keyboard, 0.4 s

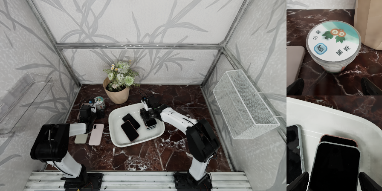R 30 761 444, -26 86 45, 86 0 50, 76. L -344 791 494, -2 55 84, 100 0 2, 87. Camera 847, 0 78 62, 100 0 0

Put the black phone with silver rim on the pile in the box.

R> a2 f5 w5 x19
